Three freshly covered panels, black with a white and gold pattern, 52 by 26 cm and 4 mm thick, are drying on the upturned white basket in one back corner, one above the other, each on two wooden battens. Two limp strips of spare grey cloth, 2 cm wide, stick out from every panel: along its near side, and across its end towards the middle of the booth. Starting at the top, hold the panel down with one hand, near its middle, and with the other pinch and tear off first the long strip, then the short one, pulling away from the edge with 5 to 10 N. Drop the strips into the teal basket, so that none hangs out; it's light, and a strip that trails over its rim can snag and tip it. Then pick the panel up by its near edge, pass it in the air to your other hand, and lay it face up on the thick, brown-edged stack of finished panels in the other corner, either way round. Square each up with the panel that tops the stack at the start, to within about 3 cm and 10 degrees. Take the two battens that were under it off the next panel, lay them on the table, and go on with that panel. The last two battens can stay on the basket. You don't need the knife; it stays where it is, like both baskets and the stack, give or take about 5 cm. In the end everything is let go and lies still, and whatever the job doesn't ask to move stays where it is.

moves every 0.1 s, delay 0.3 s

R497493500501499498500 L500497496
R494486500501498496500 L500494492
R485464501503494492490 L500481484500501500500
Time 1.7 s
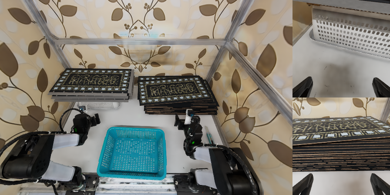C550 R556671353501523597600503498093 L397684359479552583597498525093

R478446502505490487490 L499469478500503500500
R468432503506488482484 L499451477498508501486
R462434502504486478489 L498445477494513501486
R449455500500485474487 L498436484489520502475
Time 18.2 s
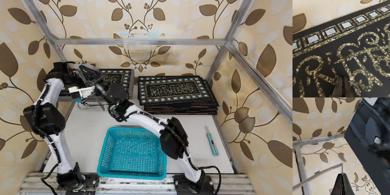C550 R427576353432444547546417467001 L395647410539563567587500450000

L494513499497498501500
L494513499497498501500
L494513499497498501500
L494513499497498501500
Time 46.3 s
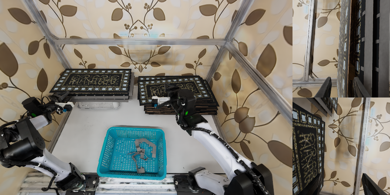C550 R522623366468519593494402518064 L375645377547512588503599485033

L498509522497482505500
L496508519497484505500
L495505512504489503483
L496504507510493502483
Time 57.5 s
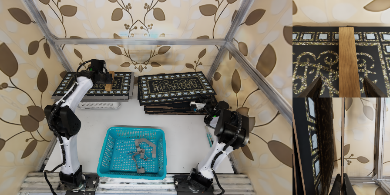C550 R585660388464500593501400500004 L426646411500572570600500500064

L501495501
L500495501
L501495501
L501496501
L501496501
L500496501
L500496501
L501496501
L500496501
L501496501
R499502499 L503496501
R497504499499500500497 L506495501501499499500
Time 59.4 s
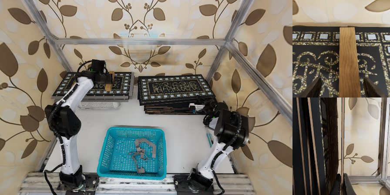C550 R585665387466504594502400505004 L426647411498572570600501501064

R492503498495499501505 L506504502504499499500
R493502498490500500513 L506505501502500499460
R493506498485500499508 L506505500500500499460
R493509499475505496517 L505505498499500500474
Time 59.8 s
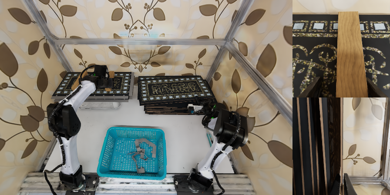C550 R583666387467506594500400506009 L427655411498572569600501502064

R495511500467508493510 L504505498499500500484
R496513500460512491514 L504499497499500500484
R497518497455513491509 L504492496499500500484
R497530490453513492511 L503478489
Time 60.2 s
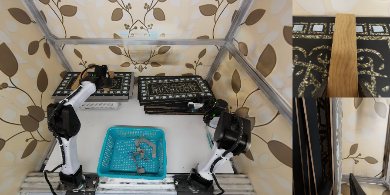C550 R583662386471517594499401517026 L427655411498571571600501502037

R498538484453512493507 L501464481
R499541466463508495500 L496462459
R501541452472505497500 L492462441
R500543446478501500500 L487472423
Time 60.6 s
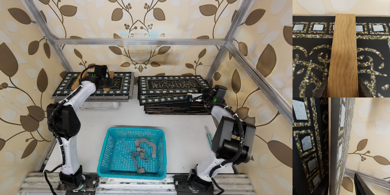C550 R583654391487545588495411545041 L427654410498572569600501502037

R498535451484499501500 L485481419504501499490
R496522463488498501500 L484490421504502499490
R491514470490498501500 L483493424504502499490
R479499468491496501500 L484493426505503499490
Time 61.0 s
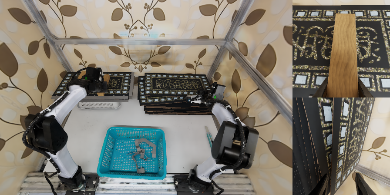C550 R583658381494561579495421561043 L423647389498574567600502502037

R470489461491496502500 L482493425505503498490
R450487459494494503500 L483500426504503499490
R434491462497491504500 L484507428501503499490
R418508471499488505495 L490532446498503500490
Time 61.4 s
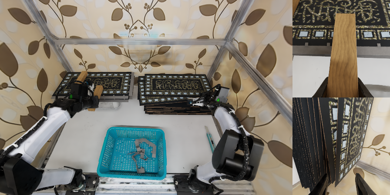C550 R582653374496561579495421561043 L417645360498573569600501501037

R413519481501488506495 L494553463496503500490
R411523490505488506494 L500575482496503500490
R413517496509489505500 L502579496499503499490
R422509500512491504495 L504572506504502498490
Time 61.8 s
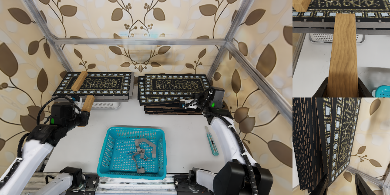C550 R561642364487554583490416553040 L410648338499569572600501501037

R430503502514493504500 L504563513508502498490
R451502504511496503500 L505548518511502498490
R467507505507498501500 L505536521512502498490
R485513506 L505517524514501497490
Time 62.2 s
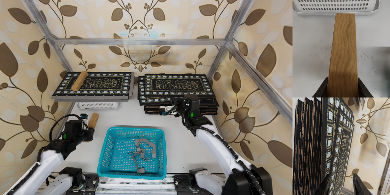C550 R530645361470544585486410542034 L409680329498578563600502500037

R493518504498501498500 L505506525514501497490
R497522502495500497500 L504501519511501498490
R498525501494500497500 L503500514508501498490
R497526500493499496500 L503498510506501499490
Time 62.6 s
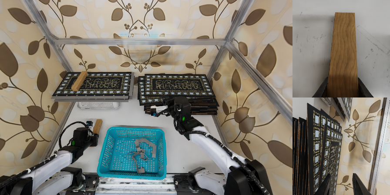C550 R520640362465531588489405529033 L410697329499577564600502499036

R497526500493499496500 L503497508505501499490
R497524498494499496500 L502497506504501499490
R498517497495499497500 L502498504
R499509498497499498500 L502499503
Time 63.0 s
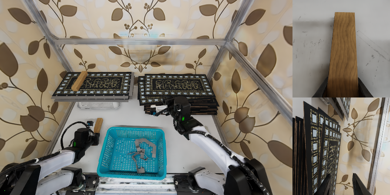C550 R520640363466531589490405529033 L410698332500573568600501500036

R500504499 L502500503
L502500502
L502500501
hold
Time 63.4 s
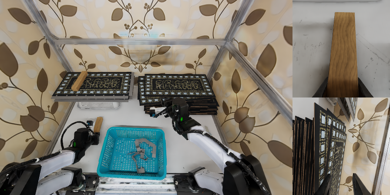C550 R519645362466536587488407533033 L410697333500571570600501500036

hold
hold
hold
R500498501
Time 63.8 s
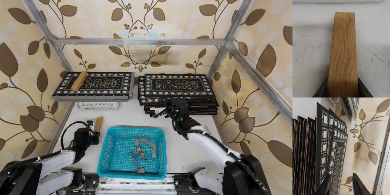C550 R519646362466537587487407534033 L410697333500571571600501499036

R500498501
R500498501
R500498501
R500498502499502503500
R499497504498504506500
R498496508494511513504 L499500500499500500514
R497494511491517520500
R496491514487523528509 L500494500499501500515
R498492516484528533506 L500487500
R500494517482531536509 L499468502499500500505
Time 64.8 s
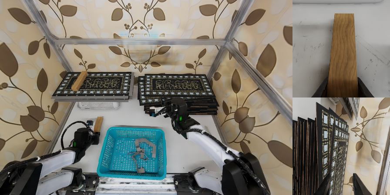C550 R519647363469538587493408538035 L410697333500571571600500499043

R501497516480533537506 L499454503
R502500514479534538509 L498440504495499501500
R502501513478534538506 L497437503491499501500
R501505515478533537510 L496437502487499501500
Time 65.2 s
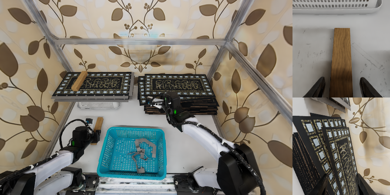C550 R516644369478543587529417548046 L411689336502567574600500498054

R499508517479533536507 L496437502486499501500
R497516527480530533510 L492442506486499501500
R496522536481528531507 L490448510486500501500
R495528549483526528511 L479466521487500501500
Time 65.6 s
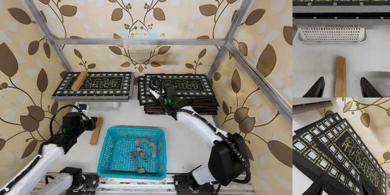C550 R515642376487553584569444546057 L412660344502562578600499498055

R495531557484524526508 L471478532488502501500
R495529556486520523509 L460495546489503501506
R494526550488517521506 L456503556491505500506
R496519533490513517505 L455505563494507500506
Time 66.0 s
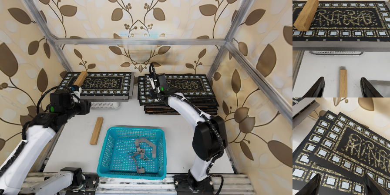C550 R512648390492564577591474532070 L407638354500565576600500500055

R497513520492510513500 L456502566496508500500
R500508506494506508500 L456498567497508499500
R501504501496504505500 L456498567498507499500
R502504499497502503500 L462505558497506499500
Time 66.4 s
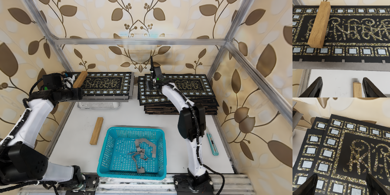C550 R509655407491569571598494518079 L390637375500570572600500500063

R502502501498502502500 L469514549495506498500
R502502502 L483524532494505497505
R502502502 L491529520493504497505
R503503501 L498528505493502497500
